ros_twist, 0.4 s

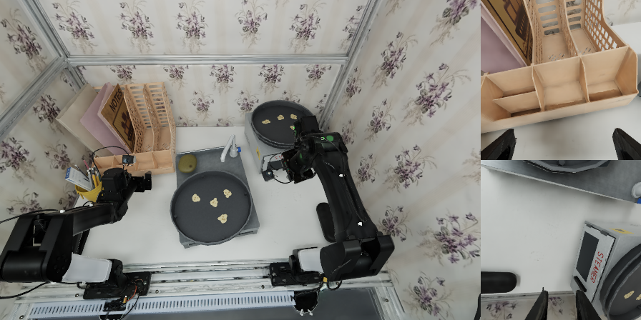R 262 -271 244, 33 12 -94, 89 30 35, 24. L 385 292 106, 89 1 -45, -4 -99 -10, 88. Camera -151 -71 844, 62 -6 -78, -7 -100 2

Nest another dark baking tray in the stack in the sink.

right_twist: {linear: {x: 0.092, y: -0.066, z: 0.002}, angular: {x: 0.01, y: -0.01, z: -0.07}}
right_gripper: {position: 0.025}
left_twist: {linear: {x: 0.000, y: 0.000, z: 0.000}, angular: {x: 0.00, y: 0.00, z: 0.00}}
left_gripper: {position: 0.088}
